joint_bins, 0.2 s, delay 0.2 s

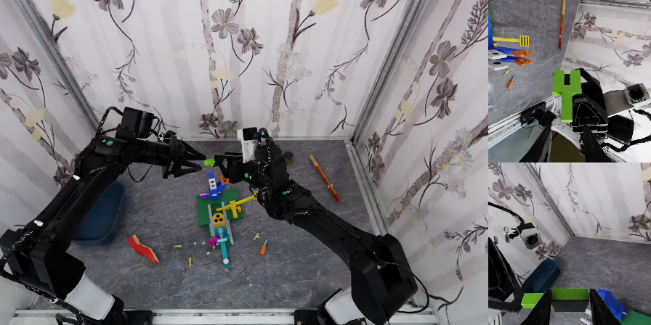R joints 34 84 63 12 -16 27, 373 -3 318, 64 75 -17, 60 -62 -50, 35. L joints -18 93 97 -51 53 -63, 338 60 339, 15 -87 -47, 29 -41 86, 29. Camera -128 -65 903, 64 0 -77, 0 -100 0

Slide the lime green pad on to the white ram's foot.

128 128 128 128 128 128 0 127 128 127 130 127 127 80
